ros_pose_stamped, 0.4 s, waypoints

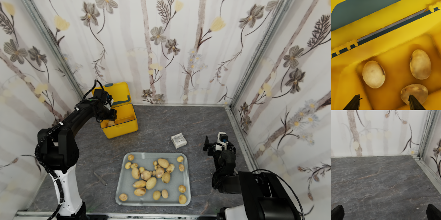R 366 -327 131, 98 -10 -15, -10 -100 1, 95. L 520 294 121, 45 -1 -90, -6 -100 -1, 57. Camera -44 -50 803, 68 0 -73, 1 -100 1
right_pose: {position: {x: 0.3663, y: -0.3269, z: 0.1309}, orientation: {x: 0.758, y: -0.033, z: 0.651, w: 0.036}}
right_gripper: {position: 0.0947}
left_pose: {position: {x: 0.5204, y: 0.2941, z: 0.1214}, orientation: {x: -0.973, y: 0.029, z: -0.229, w: 0.001}}
left_gripper: {position: 0.0569}

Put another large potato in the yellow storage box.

right_pose: {position: {x: 0.3663, y: -0.3269, z: 0.1311}, orientation: {x: 0.757, y: -0.033, z: 0.651, w: 0.036}}
right_gripper: {position: 0.0948}
left_pose: {position: {x: 0.4902, y: 0.2639, z: 0.1633}, orientation: {x: -0.981, y: 0.003, z: -0.194, w: -0.001}}
left_gripper: {position: 0.0570}
